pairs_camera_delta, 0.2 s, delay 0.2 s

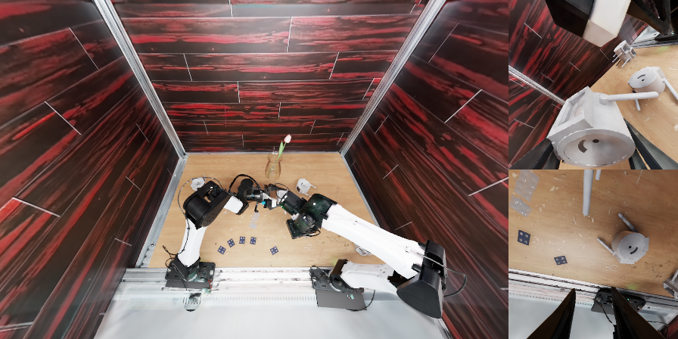R 178 254 631, 2 58 81, 97 -22 13, 49. L 135 133 743, 100 5 -2, -4 99 13, 72. Camera 795, -1 -63 -78

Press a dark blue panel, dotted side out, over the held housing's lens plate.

R: position x=-31 y=+47 z=+13 rotation rx=-0.6 ry=-3.4 rz=-2.3 grip=+1 | L: rotation rx=+0.3 ry=+0.1 rz=+0.1 grip=-41
